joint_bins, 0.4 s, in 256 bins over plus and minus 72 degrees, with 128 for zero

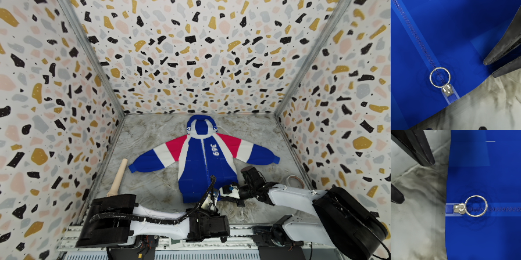R joints 28 80 19 0 -47 -51, 147 -86 31, -5 79 -61, 100 6 0, 10. L joints -88 92 45 -20 -35 -53, 108 -16 56, 59 -31 -75, -46 -89 1, 31. Camera -62 59 790, 65 -1 -76, -1 -100 1

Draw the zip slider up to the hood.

128 128 128 128 128 128 0 128 127 127 129 129 129 89
